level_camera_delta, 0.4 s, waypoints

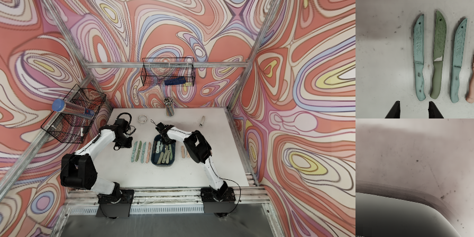R -72 879 485, -1 96 27, 99 -4 16, 25. L -348 788 403, 0 99 13, 100 0 0, 30. Camera 896, -1 77 64, 100 1 0

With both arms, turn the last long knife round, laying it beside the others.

R500504500499500501475 L500500500500500500501
